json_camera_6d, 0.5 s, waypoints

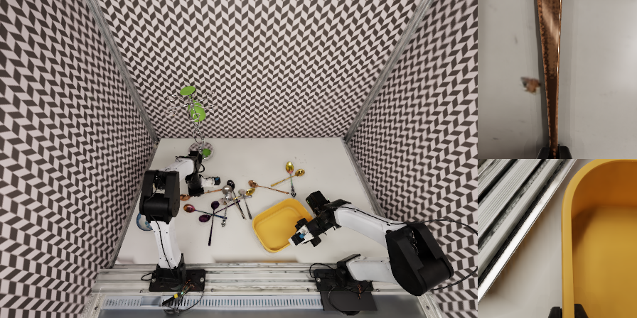R 214 328 791, -62 66 43, -50 -75 44, 8. L -197 169 971, 1 63 78, 25 75 -61, 4. Camera 871, -1 -63 -78
{"right": {"position": [0.214, 0.328, 0.791], "rotation": [-0.610, -0.062, -0.790, -0.496, -0.747, 0.442], "gripper": 0.008}, "left": {"position": [-0.197, 0.169, 0.971], "rotation": [0.969, -0.199, 0.149, 0.249, 0.753, -0.610], "gripper": 0.004}}

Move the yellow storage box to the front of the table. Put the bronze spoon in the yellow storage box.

{"right": {"position": [0.226, 0.319, 0.757], "rotation": [-0.655, -0.086, -0.751, -0.495, -0.702, 0.512], "gripper": 0.040}, "left": {"position": [-0.195, 0.130, 0.911], "rotation": [0.963, -0.205, 0.176, 0.270, 0.734, -0.624], "gripper": 0.000}}
